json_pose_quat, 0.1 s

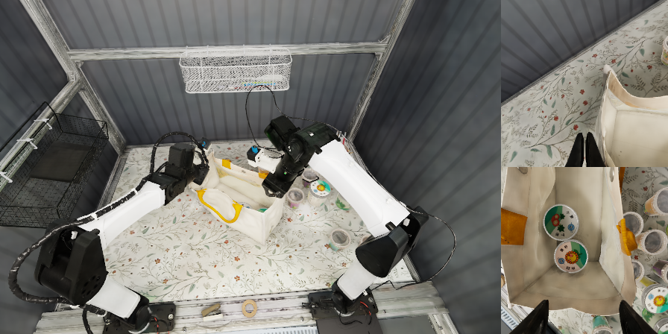R 278 -116 267, 21 23 -95, 80 -60 3, 60. L 439 130 205, 81 -16 -56, -41 -84 -35, 5. Camera -115 -22 825, 64 -4 -76, -7 -100 -1
{"right": {"position": [0.278, -0.116, 0.267], "rotation": [0.055, -0.882, -0.446, -0.145], "gripper": 0.060}, "left": {"position": [0.439, 0.130, 0.205], "rotation": [0.057, -0.839, 0.275, -0.466], "gripper": 0.005}}

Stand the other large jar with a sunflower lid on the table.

{"right": {"position": [0.272, -0.104, 0.267], "rotation": [0.062, -0.884, -0.441, -0.144]}, "left": {"position": [0.437, 0.131, 0.199], "rotation": [0.059, -0.841, 0.284, -0.457], "gripper": 0.000}}
